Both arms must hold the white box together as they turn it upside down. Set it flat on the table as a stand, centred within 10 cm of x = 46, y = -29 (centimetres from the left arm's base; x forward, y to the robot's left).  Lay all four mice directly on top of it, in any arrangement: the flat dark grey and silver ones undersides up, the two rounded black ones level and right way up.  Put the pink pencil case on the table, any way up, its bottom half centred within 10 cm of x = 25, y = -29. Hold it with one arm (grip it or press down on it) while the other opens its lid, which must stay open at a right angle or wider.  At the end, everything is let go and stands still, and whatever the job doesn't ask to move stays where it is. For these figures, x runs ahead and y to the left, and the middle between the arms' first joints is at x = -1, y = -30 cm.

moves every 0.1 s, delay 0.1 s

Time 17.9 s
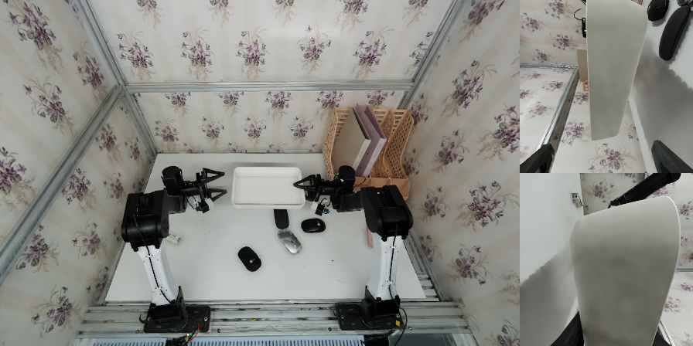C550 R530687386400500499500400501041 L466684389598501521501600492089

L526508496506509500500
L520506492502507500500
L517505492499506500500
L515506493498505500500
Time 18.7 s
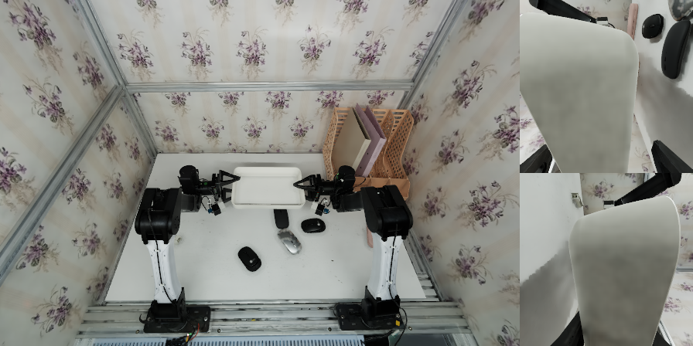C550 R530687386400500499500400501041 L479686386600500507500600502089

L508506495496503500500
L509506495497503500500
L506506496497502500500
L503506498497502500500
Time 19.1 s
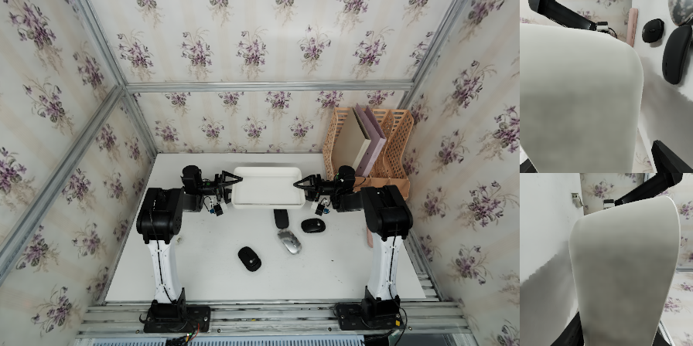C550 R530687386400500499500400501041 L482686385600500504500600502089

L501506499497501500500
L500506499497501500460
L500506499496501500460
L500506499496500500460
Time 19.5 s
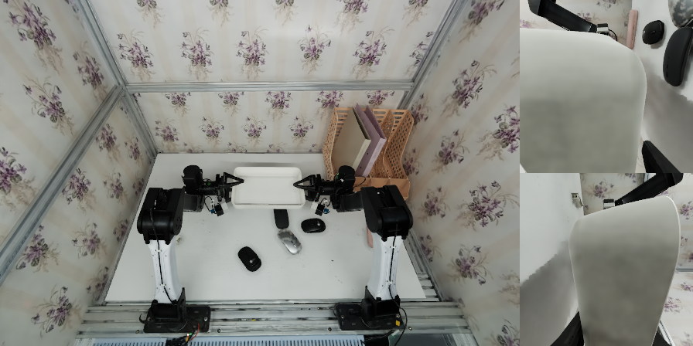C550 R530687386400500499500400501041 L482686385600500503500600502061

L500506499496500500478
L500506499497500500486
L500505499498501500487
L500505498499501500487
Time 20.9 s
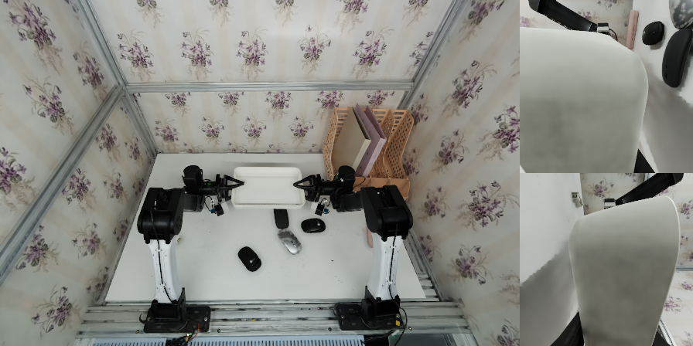C550 R530687386400500499500400502041 L482686385600500504500600499042

R500499500470500500490 L500503498469501499490
R500499500459500500490 L500503498458501499490
R500498500452500500490 L500502498451501499490
R500498500449500499490 L500502498448501499490
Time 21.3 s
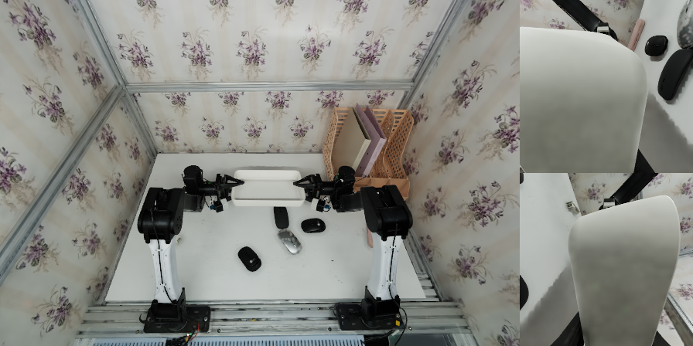C550 R530688386400500499500404529041 L482687385600500504501596471042

R500498500447499499490 L500501498446501499490
R500498500446500499490 L500500498445501499490
R500496500445500499490 L500498498444501498490
R500495501446500500490 L500496499445500499490
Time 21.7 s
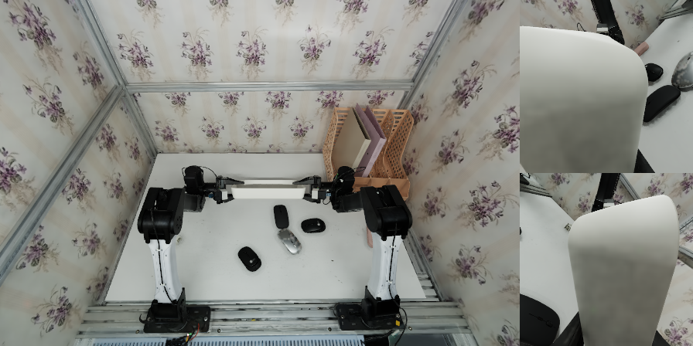C550 R530689385400501498498431572041 L482688385600501503501570428041

R500495501446500500490 L500495501445499499490
R500495501446500499490 L500495501446498499490
R500496502446501499490 L500496502446498500490
R500497502445501499490 L500496503446497500490
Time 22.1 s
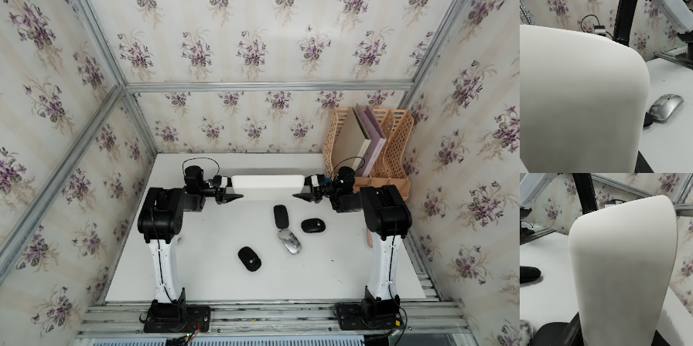C550 R530688385400500497497477597041 L482688384600500500500523403041

R500497502445501499490 L500495504445497500490
R500497502445501499490 L500495504445497500490
R500497503446501499490 L500494505446496500490
R500497503446501499490 L500494507446495501490
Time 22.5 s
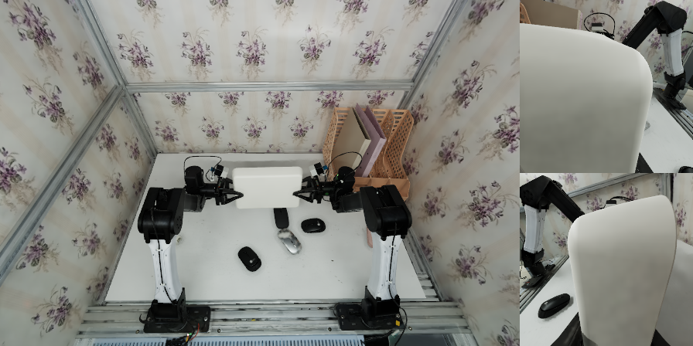C550 R530688384400500497497530595041 L482688383600500498498470405040

R500498503446502499490 L500494507447495501490
R500498503446502499490 L500495508446495501490
R500498503446501499490 L500495508446494501490
R500498502446501499490 L500494508446494501490
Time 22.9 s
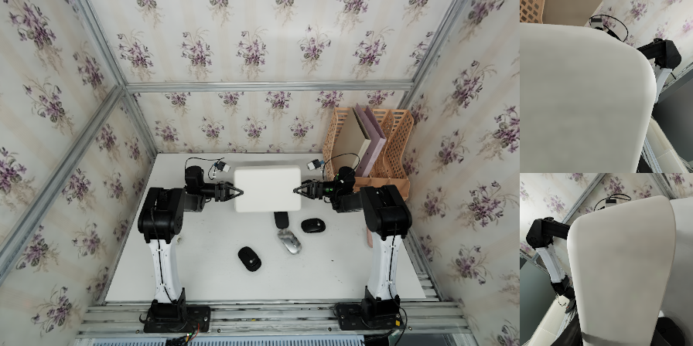C550 R530688384400500497498574568041 L483688383600500496498426433040

R499498502448501499490 L500495508448494501490
R499498502450501499490 L500495508450494501490
R499498502458501499490 L500495508458494501490
R499498501465501499490 L500495508465494501490
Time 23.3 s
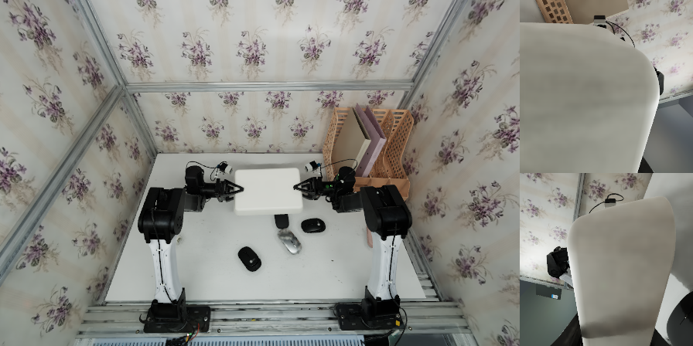C550 R530688385400500497500597524041 L483688383600500496499403477041

R499498501477501499490 L499496508477494501490
R499498501487501500490 L499496508487494501490
R499497501493501500534 L500496508494494500490
R499497501497501500534 L499496508497494500490
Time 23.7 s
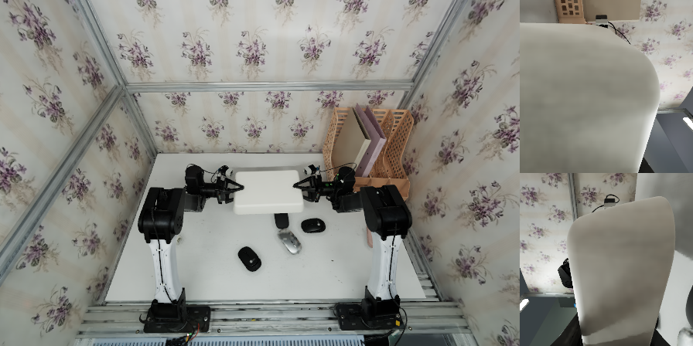C550 R530688385400500497500600500047 L483688383600500496500400500041

R499498501500501500522 L499496508499494500490
R499498501 L499492507502495500490
R499498501 L499492506503495500490
L499494506503496500490
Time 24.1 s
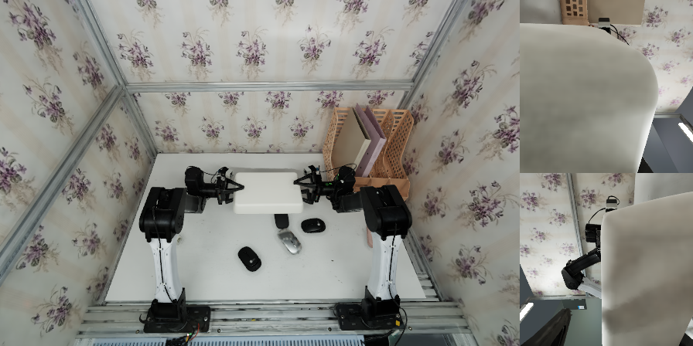C550 R530687385400500498500600497074 L483688384600500498500400504040

R509498505502502500500 L499495504503497500490
R519498509502505500500 L499495502503499500490
R532498515501509500500 L500496500
R542499519501512500500 L500496498
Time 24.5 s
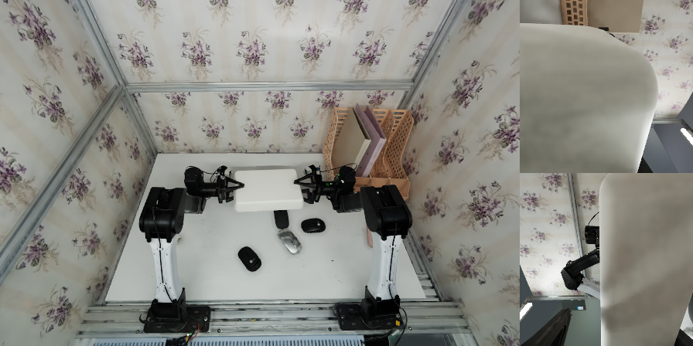C550 R532687386400500499500600498074 L483688385600500503500400504040

R541499517500511500500 L500496498
R526503510499514498510 L500497498
R511508504497517497510 L499497498
R502508500497513497505 L497500500501497501490
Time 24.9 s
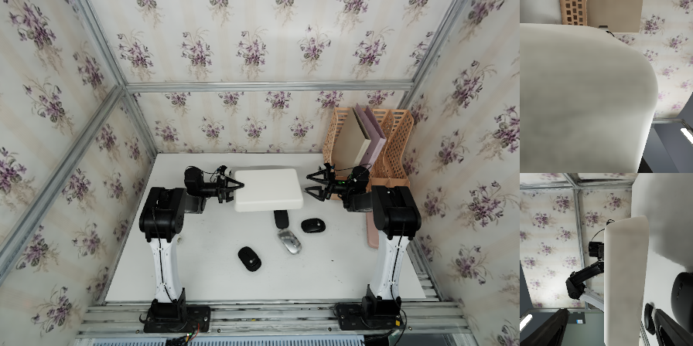C550 R543687391401501513500600498082 L483688386600500503500400503040

R501508501497508498500 L495504502501493501490
R501508503498504498500 L491509506500486502490
R502508501497502499500 L489513511500480503490
R501506499 L487514515500477503490
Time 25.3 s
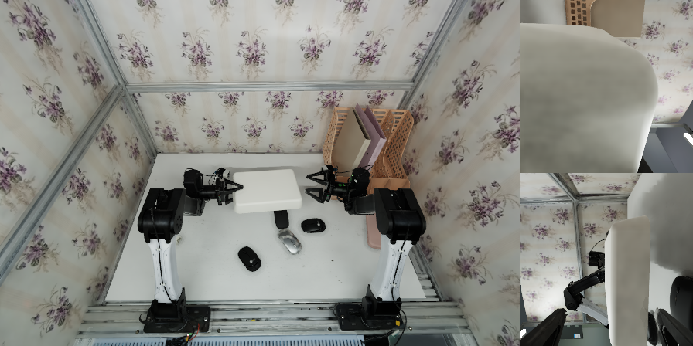C550 R543688391402503521502600497084 L482691385600502509501400504040

R501504498 L486514517501475504490
R501503498 L486512518503474504490
R501502498 L485510519505473504490
R496505497498505497500 L484508520506473504490
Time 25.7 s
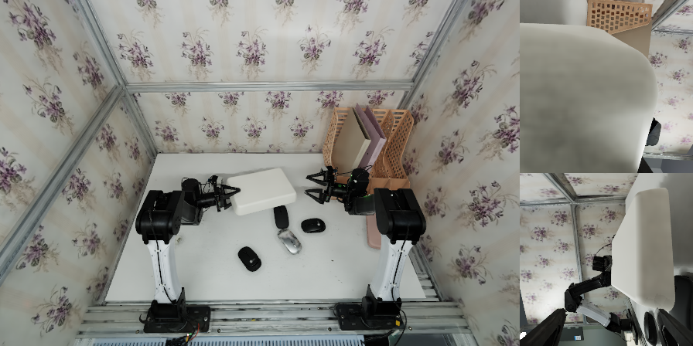C550 R543689391403504522503600495084 L478699388595507531504401510040

R491508496497509494500 L484507521506473504490
R486510495496511490500 L484510520506474504490
R485512497496511487500 L485514519505475504490
R487515498496511484500 L489517515505481503490
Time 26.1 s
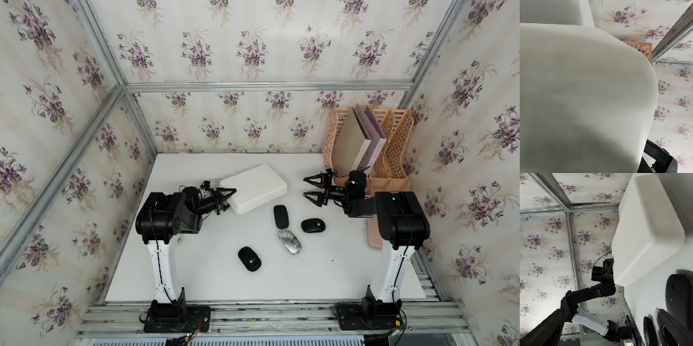C550 R540690389405510529508599492084 L473704392583512554507401511040

R490520498495511483500 L494522511504488501490
R490523497494510481500 L498521507503493500490
R490524496493509479500 L500516504503496500490
R491523496494507478500 L501509503502498500490
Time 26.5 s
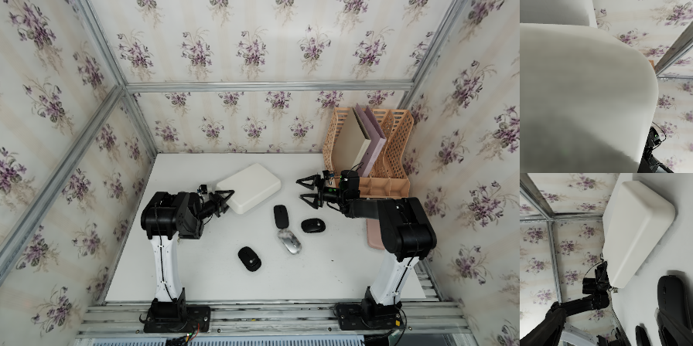C550 R535693388411526537524596488084 L470710394576512564508401509040

R492521497495506476500 L501507502
R493518499496505475500 L501506502
R492515500497503474500 L501506502
R493514499498502473500 L501506502
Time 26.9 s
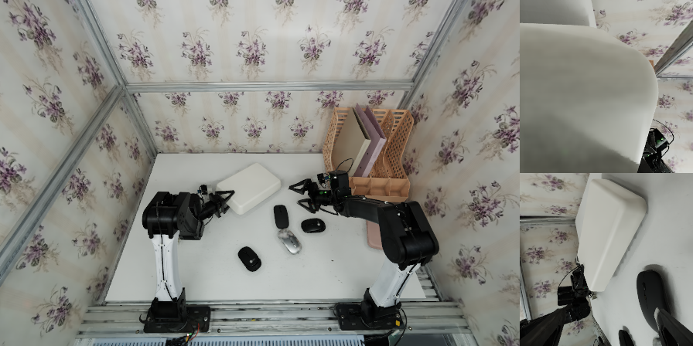C550 R531699385421548538545588482084 L470711394576512564508401508040

R494514498498501472500 L501506502
R496514497498499472500 L501505502
R496514497498498472500 L501504502
R497514497498497472500 L500504502
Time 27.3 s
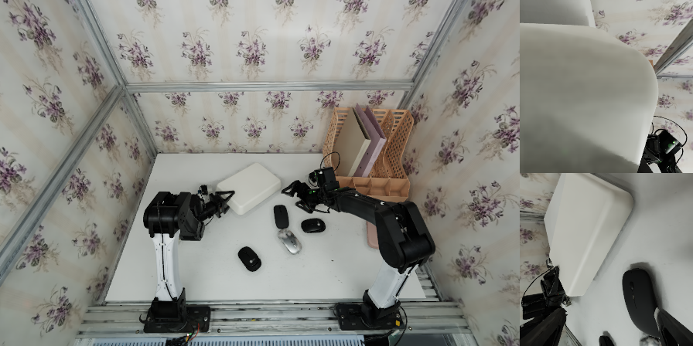C550 R527701384436567537567573483084 L471711394576511564508401507040

R497519496497496472500 L500504501
R498524495495495471500 L499503501
R499529494494495471500 L499503500
R501530493494494470500 L499503500
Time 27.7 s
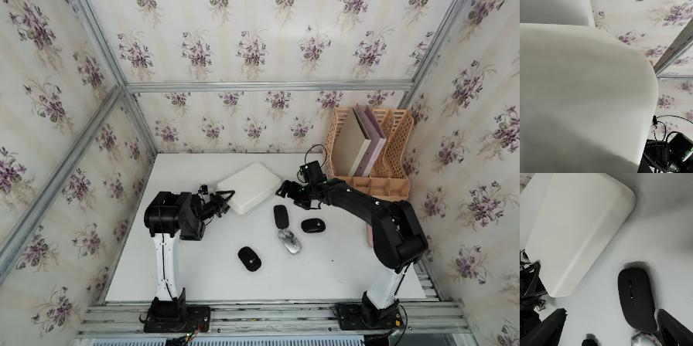C550 R523701383452580535583555490084 L471711395576510565508401507040

R501528493495493471500 L500503500
R501525494495493472500 L499503500
R502524495496493474500 L499503500
R504522496496495478500 L499503500
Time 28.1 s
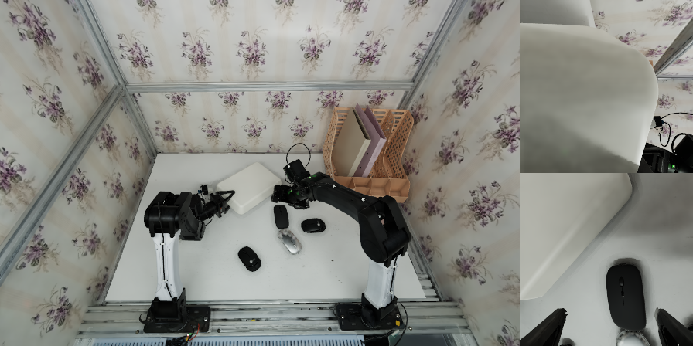C550 R520705381471591530595532497084 L471711395576510565508401507040

R505521495496495479500 L500503500
R504520496496495479500 L500503500
R503518498496495483500 L500503500
R503518497496496484500 L500503499
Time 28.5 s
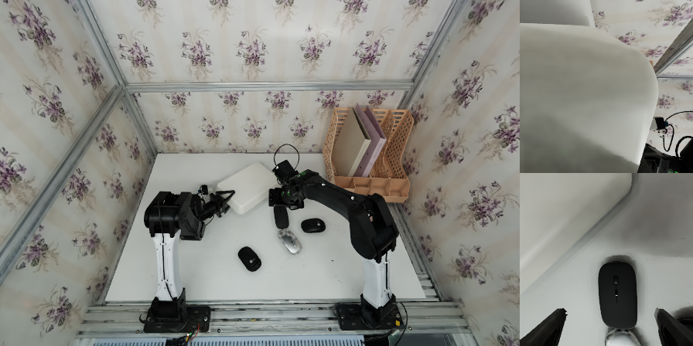C550 R519707380485595528599514504084 L471711395576510565508401507040

R504518497496496485500 L500503499
R504517498497498488500 L500503499
R503516499497499492500 L499503499
R504515499497500494500 L499503499
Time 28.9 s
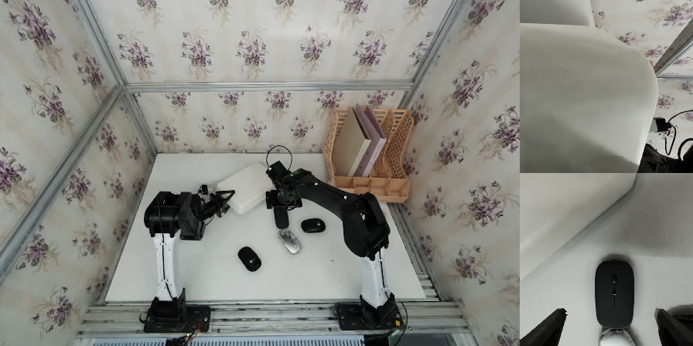C550 R519708379493596527599504510084 L471711395576510565508401507040

R503514501497501495500 L500503499
R502514501497501496500 L500503499
R502513501498502497500 L500503499
R502512500498502497500 L499502499
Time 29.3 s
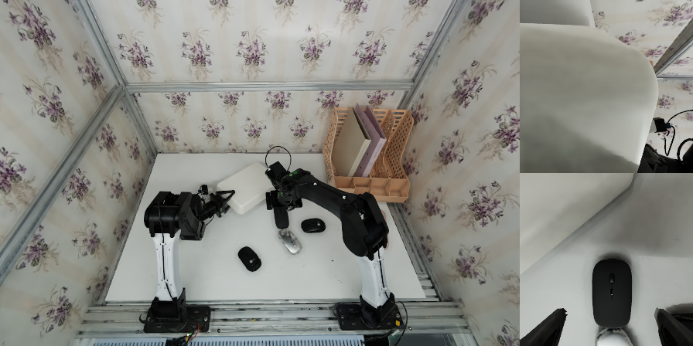C550 R520709379496596526599502510084 L471711395576510565508401507040

R501507500 L500502499
R500503500 L499503499
L500503499
L500502499
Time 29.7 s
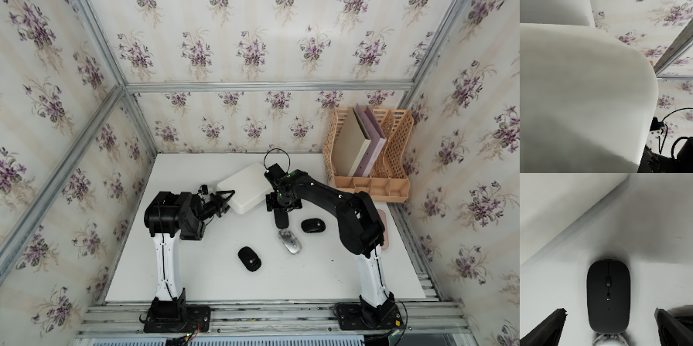C550 R521712379498597524600499509084 L471711395576510565508401507040

L500502499
L499502499
L499502499
L500502499
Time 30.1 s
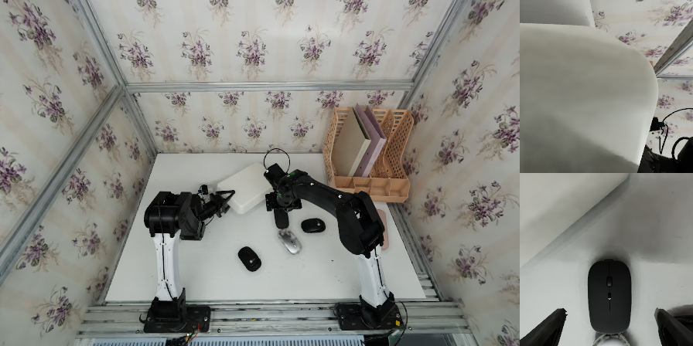C550 R520712379498597525600499509084 L471711395576510565508401507040

L500502499
R500507501 L500502499
R500515503 L500502499
R500526505500499500500 L500502499
R501537506 L500502500
R503539504 L500502500
R502534504
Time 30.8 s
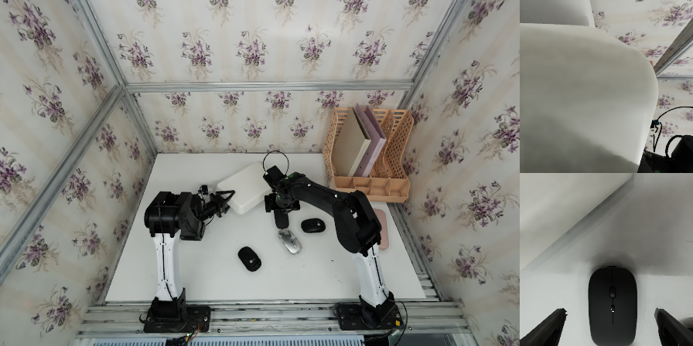C550 R519717380498597525600500509084 L471711395575510565508401507040

R501521504
R501511504
R503507502
R504507500
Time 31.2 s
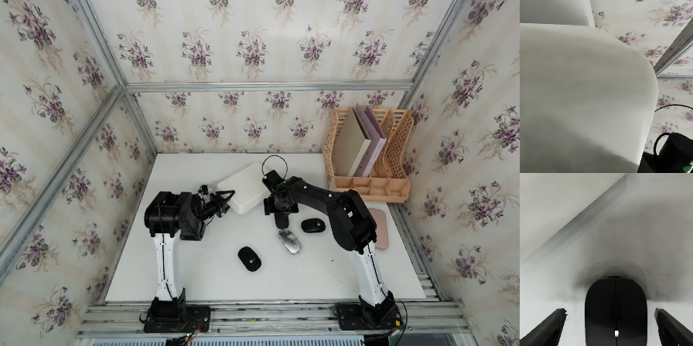C550 R519722381498597525600500509084 L471711395575510565508401507040

R505508499
R505508498
R505506499499498500460 L500501500499500501525
R503504500499499500460 L501501501498500503525
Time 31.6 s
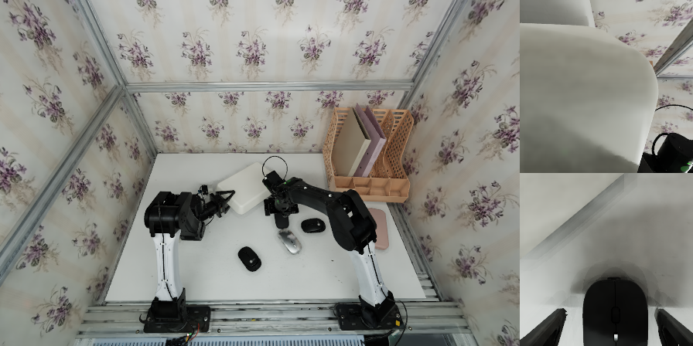C550 R519724381498597525600499509074 L471712395575512565508401509043

R501501501500499501475 L503495502498501505518
R500501500500500501484 L504491503497501506500
R500501499500500501484 L504490503495501506500
R500501499500500501484 L505488503495502506500
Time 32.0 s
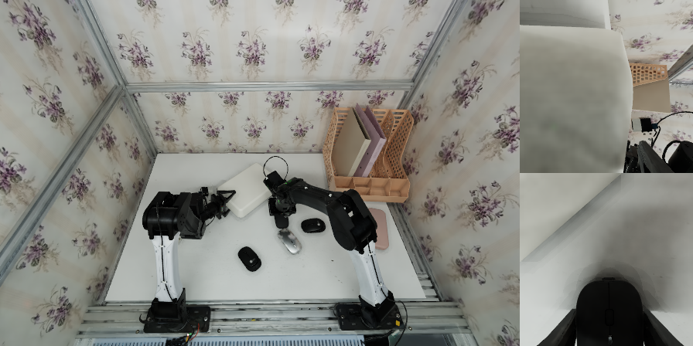C550 R520724381498597525599499510056 L471716395572522565515403516064

R500491499 L505485505496503506518
R500482499 L506483506497503507518
R499467498501502503490 L506485506497503507510
R497453498502503506490 L505489506496502507500
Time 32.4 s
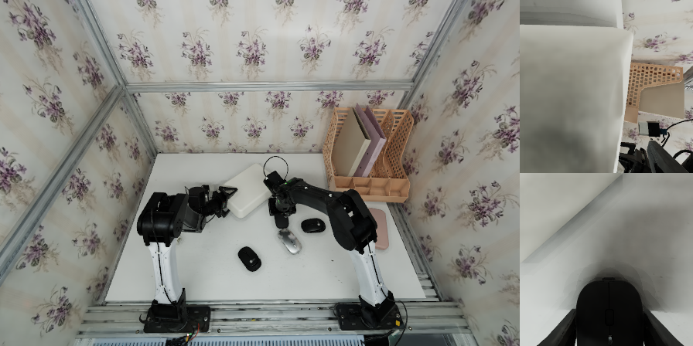C550 R520724381498597525599499510056 L471715395570534562524406524081

R496450499503504507490 L504489505498501505500
R491448500507507513490 L504489505497501506500
R487451501511511518490 L504488505496501507500
R485459499511513522490 L504489505494501508509
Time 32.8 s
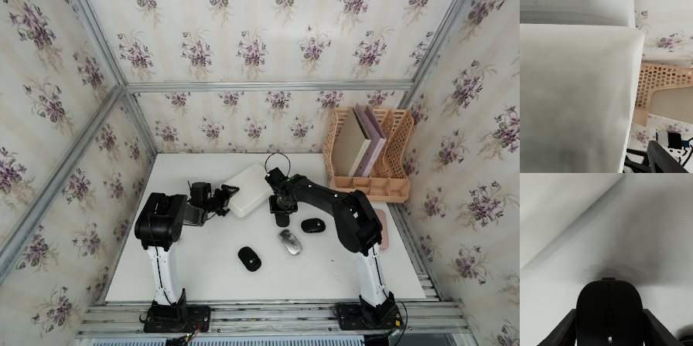C550 R520717380495597525600503507056 L472716396568544559532410530081

R483465499511514525490 L504489505494501509509
R479466502512514527490 L504492505493501509505
R477465504512514529490 L503494504492500510500
R474461506513513530490 L496494499492500510500
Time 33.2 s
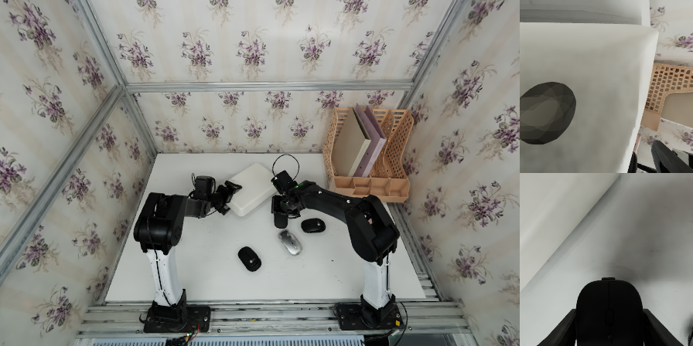C550 R519714376483593532598520495056 L474715397563556554542417538089

R473458507513513531490 L490495493493500509500
R473456507513512532490 L484495487494500507500
R473456507512511533490 L481494485495500506500
R473455506512510534490 L477489485497499504500
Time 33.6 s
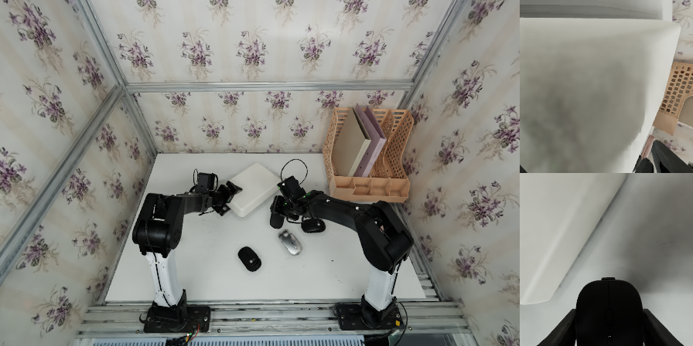C550 R516711375468585542590542485056 L472716394557567547551426544089

R472454506512509534490 L475483484498499504500
R473454506511508533490 L480467487501499500500
R472452506511506532490 L488452492504500497500
R474453506510504528490 L496447501508501494500
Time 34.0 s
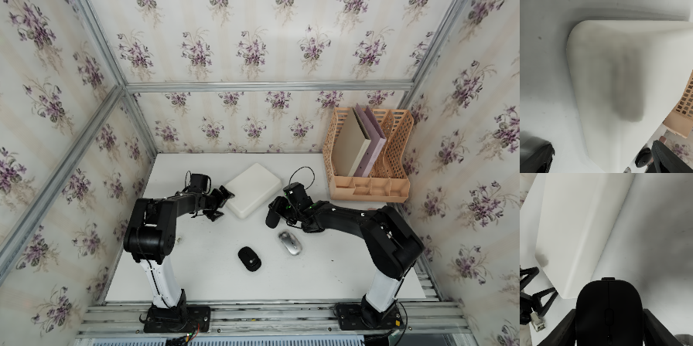C550 R513709375454574550575562478056 L464717386551576541555435553089

R475453504510503528490 L511445507514503486500
R475452502510503530490 L524446510518505478500
R476452500509502531490 L533447508519507472500
R475450500509501532490 L537444508521509469500
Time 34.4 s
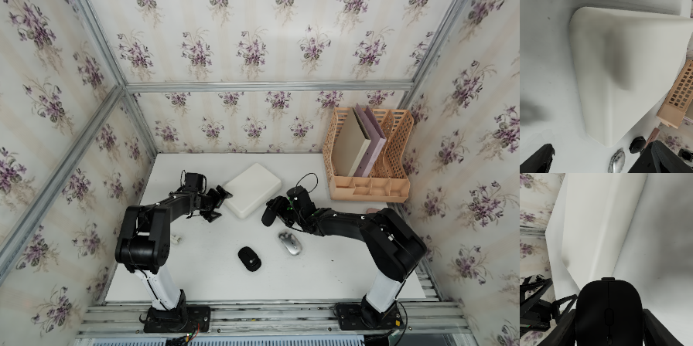C550 R510706374443562554560576476056 L464711381555573540551432553089

R475447501509501533490 L539437506523511467500
R475446500510500533490 L540432503525513467500
R476449499509499532490 L538429496524515467496
R476452498508498532490 L537428491524517468500
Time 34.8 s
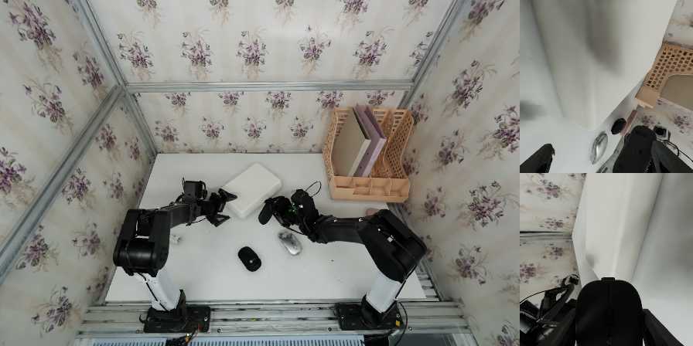C550 R507701374433546558540588476056 L471708377572556541536420548088

R477456497507496531490 L533428484524519470500
R479462496506496528490 L529431480523520472500
R483466495505496523490 L523436483522518477500
R484466495506496520490 L519440484521517481500
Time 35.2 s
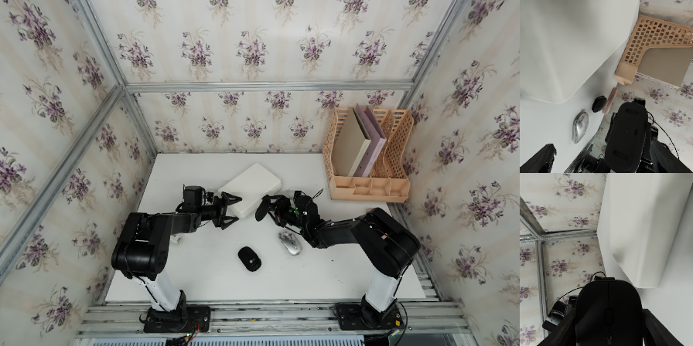C550 R503696374425529559519596478056 L479701371586536536521411540086

R485467495506495518490 L516444484520516484500
R487471495506495516490 L514447483519516485500
R488475495505496514490 L512451484518515486500
R490476495504496512490 L511455486517513488500
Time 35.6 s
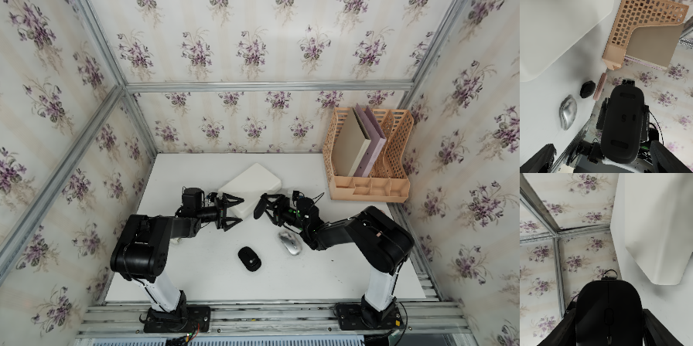C550 R501692373421518558508598480056 L482696367592525530514407534086

R490477495504496511490 L509458487517512490500
R490478494504496510490 L508459488517512491500
R491480495504497510490 L507459488517511491500
R491481494504497510490 L507460487516511491500
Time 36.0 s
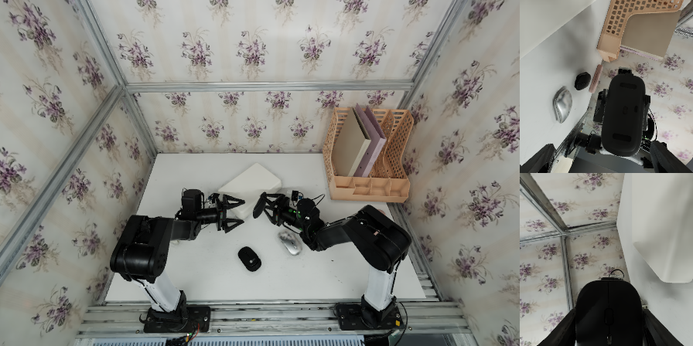C550 R500691373419513558502598480056 L483694364594520526511406532086

R491481494504496509490 L507462487516511491500
R492481494504496508490 L507463490516510492500
R492481495504497507490 L506464493516509493500
R493483496504497506490 L505465494515508494500
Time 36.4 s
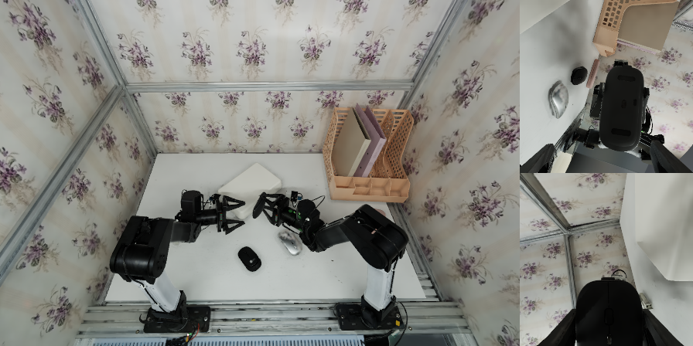C550 R499690373418510557499598480056 L484692362596517524509405531086

R493484496504498505490 L504467495515508494500
R493485496504498505490 L504467495515508495500
R494486496503498504490 L504467495515508495500
R496489498503498503490 L504470496514507495500
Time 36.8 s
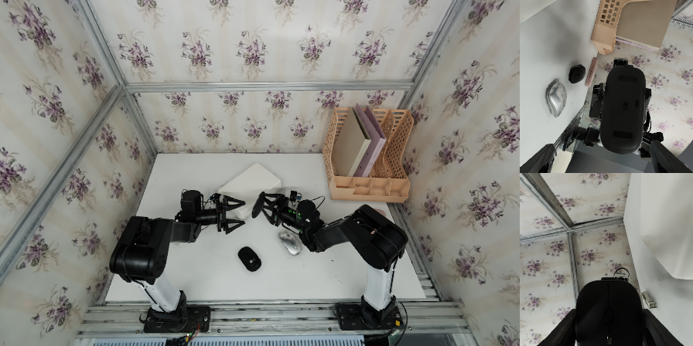C550 R498688372418507556496598482056 L484691361596516523509405529086

R498493500 L503476498512505496500
R499494501 L502483501510504497500
R500496502 L501488502508502498500
R500497502 L501491503506501499500
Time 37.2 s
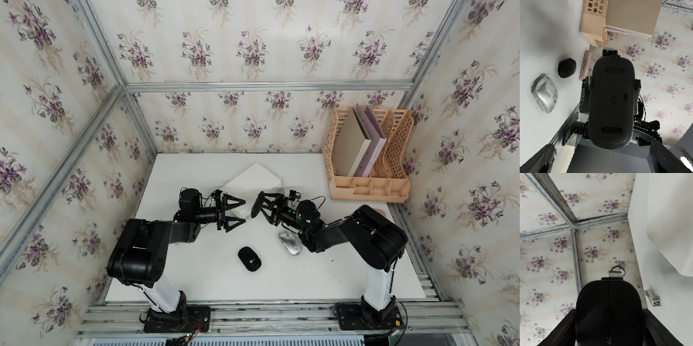C550 R498687371417505555495598483056 L485686360598511518506403522086

R500498502 L500495503504499500500
R500498502 L500499503
R500498502
L500501502
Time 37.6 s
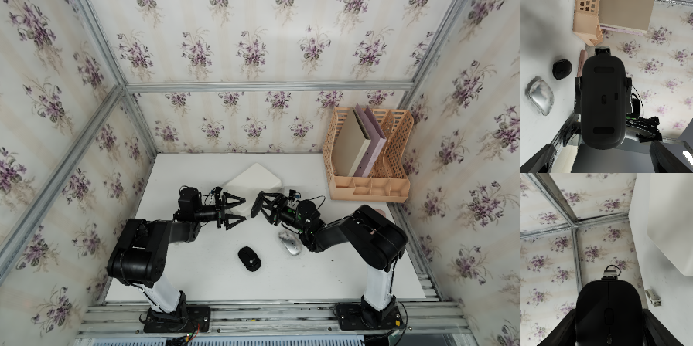C550 R497686371416504555494598484056 L485683360598509518506402517086

L499501502
L499502502
L499501502
L499501502
hold
